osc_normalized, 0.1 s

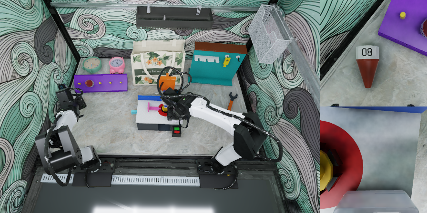R 231 -101 130, 33 2 -94, 6 -100 0, 58. L 305 452 115, 64 38 -67, 51 -86 0, 66. Camera -194 -12 931, 51 0 -86, 1 -100 1

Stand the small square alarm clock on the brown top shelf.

[0.000, 0.000, 0.000, 0.000, 0.000, 0.000, 0.64, 0.000, 0.000, 0.000, -0.002, 0.001, 0.003, -0.38]
